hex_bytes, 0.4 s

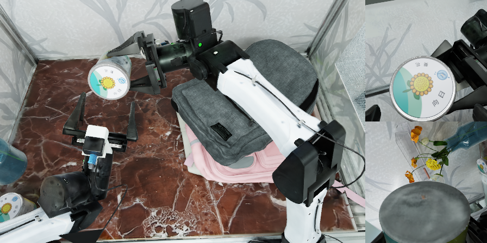R -141 416 356, -97 15 -18, 21 89 -41, 76. L -161 429 281, 18 -50 85, 96 26 -5, 93. Camera 789, -2 87 48, 100 2 0

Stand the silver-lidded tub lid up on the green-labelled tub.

8008008008008008003B67FD7C99657FF8087F7004
